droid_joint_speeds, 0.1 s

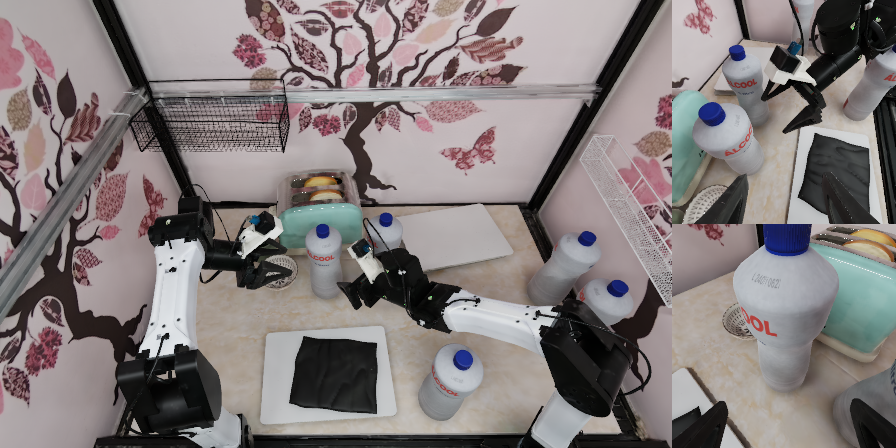R joints 45 99 62 9 1 -1, 357 55 179, 63 62 -47, 71 -71 1, 94. L joints 10 89 92 -84 61 79, 302 206 314, 22 -84 -49, -96 -26 1, 54. Camera -128 87 918, 66 1 -75, -1 -100 -2

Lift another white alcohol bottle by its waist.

[0.01, 0.00, 0.01, -0.03, 0.01, 0.04, 0.00, 0.00, 0.00, 0.00, 0.00, 0.00, 0.00, 0.43]
